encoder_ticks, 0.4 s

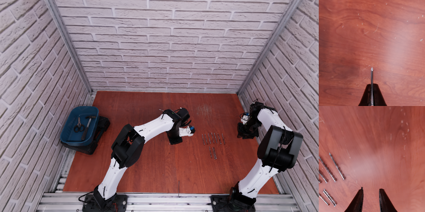R joints -21 108 83 -65 -1 -6, 327 -432 76, -1 1 -100, -27 -96 0, 22. L joints -47 125 104 -62 7 30, 297 -41 67, -1 -18 -98, -97 -22 5, 2. Camera -106 74 887, 63 -2 -78, 0 -100 3
1803,3279,2990,1312,2042,1981,22,1518,3467,3235,1341,2131,2390,2

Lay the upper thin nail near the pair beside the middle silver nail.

1803,3279,2990,1312,2042,1981,22,1463,3533,3326,1376,2165,2071,0
